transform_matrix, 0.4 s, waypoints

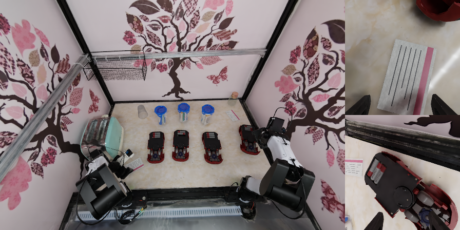R 271 -457 131, 50 -28 -82, -85 -33 -40, 55. L 171 331 33, 36 -38 -85, -73 -68 0, 77. Camera -150 49 860, 65 0 -76, -3 -100 -3
right matrix: 0.160 -0.853 0.497 0.271 -0.903 -0.329 -0.275 -0.457 0.398 -0.405 -0.823 0.131; gripper: 0.055
left matrix: 0.583 -0.729 0.358 0.171 -0.620 -0.684 -0.384 0.331 0.525 0.002 -0.851 0.033; gripper: 0.077

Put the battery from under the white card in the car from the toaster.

right matrix: 0.161 -0.853 0.497 0.271 -0.903 -0.331 -0.275 -0.457 0.399 -0.404 -0.823 0.131
left matrix: 0.819 -0.179 0.546 0.153 -0.075 -0.975 -0.207 0.364 0.569 0.129 -0.812 0.066; gripper: 0.040
